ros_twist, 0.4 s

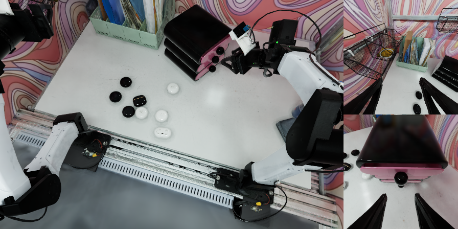R 403 -146 153, 39 67 -63, 86 -51 -1, 53. L 198 362 387, 93 23 -27, 24 -97 0, 72. Camera -96 -66 696, 38 10 -92, 28 -96 0

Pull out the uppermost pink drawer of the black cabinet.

right_twist: {linear: {x: 0.051, y: 0.070, z: 0.003}, angular: {x: 0.00, y: -0.01, z: 0.00}}
right_gripper: {position: 0.054}
left_twist: {linear: {x: 0.000, y: 0.000, z: 0.000}, angular: {x: 0.00, y: 0.00, z: 0.00}}
left_gripper: {position: 0.072}
